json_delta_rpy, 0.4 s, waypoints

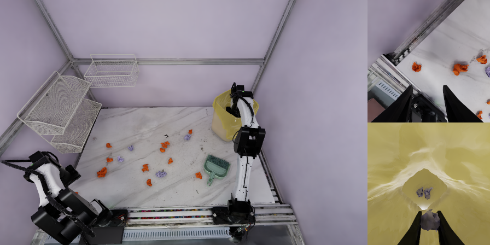R 512 -382 144, 25 -9 -96, -11 -99 7, 26. L 141 470 120, 13 15 -98, 74 -67 0, 52. Camera -130 -48 897, 63 -3 -78, -3 -100 2

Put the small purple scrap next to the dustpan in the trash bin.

{"right": {"position": {"x": 3.5, "y": -7.3, "z": -58.1}, "rotation": {"roll": -2.0, "pitch": 3.6, "yaw": -1.4}, "grip": 0.24}, "left": {"position": {"x": 0.6, "y": -0.7, "z": -0.2}, "rotation": {"roll": 0.2, "pitch": -0.3, "yaw": -0.6}, "grip": 0.56}}
